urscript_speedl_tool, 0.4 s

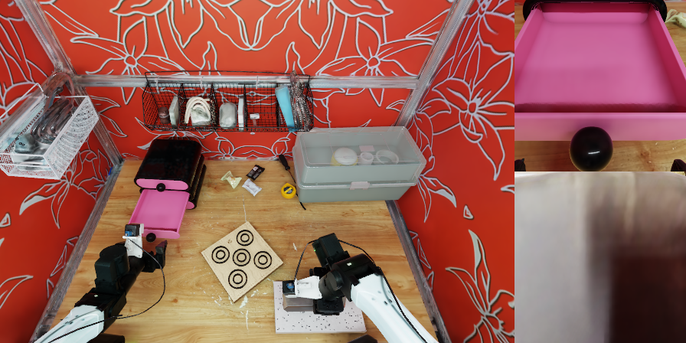R 158 787 229, -18 98 8, 1 -8 100, 65. L -340 773 380, 6 46 88, 100 0 -7, 92. Camera 877, 0 75 66, 100 1 0

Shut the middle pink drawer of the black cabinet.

speedl(in_tool([-0.001, 0.000, 0.000, -0.01, 0.00, 0.00]), a=5) # right
rq_move(190) # right
speedl(in_tool([0.000, 0.000, 0.000, 0.00, 0.00, 0.00]), a=5) # left
rq_move(1) # left
